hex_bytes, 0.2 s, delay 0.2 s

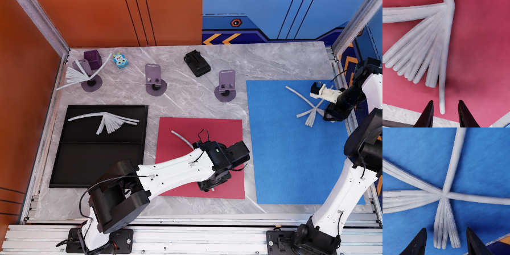R 491 841 415, -6 100 5, 60 0 80, 50. L 45 831 169, 2 100 0, 92 -1 40, 32. Camera 863, -2 92 40, 100 2 0

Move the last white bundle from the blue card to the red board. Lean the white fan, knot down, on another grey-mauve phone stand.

80380580280080080076F800800800800800800A70
